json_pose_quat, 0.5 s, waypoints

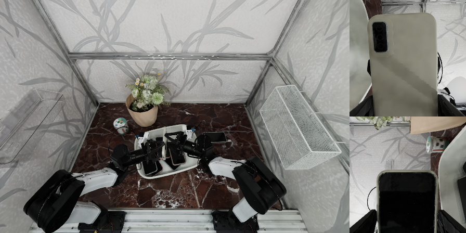R 312 7 197, 37 93 -2, -2 -1 -100, 75. L 269 31 198, 35 -94 1, -2 0 100, 76. Camera -60 -28 847, 62 0 -78, 0 -100 0
{"right": {"position": [0.312, 0.007, 0.197], "rotation": [0.688, -0.701, 0.139, -0.125], "gripper": 0.075}, "left": {"position": [0.269, 0.031, 0.198], "rotation": [0.697, 0.695, 0.119, 0.131], "gripper": 0.076}}

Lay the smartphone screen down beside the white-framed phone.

{"right": {"position": [0.310, 0.009, 0.197], "rotation": [0.686, -0.704, 0.134, -0.124], "gripper": 0.088}, "left": {"position": [0.271, 0.031, 0.196], "rotation": [0.696, 0.696, 0.122, 0.126], "gripper": 0.057}}
